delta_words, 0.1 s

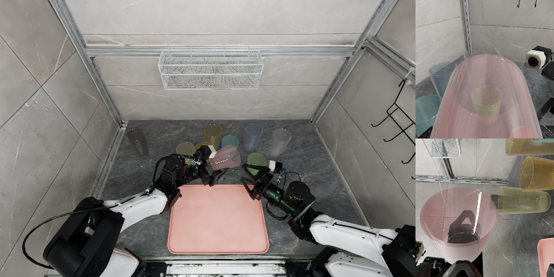R 136 598 332, -73 5 68, 7 100 0, 92. L 47 575 370, 88 9 46, 46 3 -89, 75. Camera 800, 0 77 64, 100 0 0

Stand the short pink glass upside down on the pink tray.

R right 24 down 23 near 4 tipaway 7 ccw 2 tipright 12 L left 37 down 33 near 21 tipnear 10 cw 1 tipleft 14 close 42
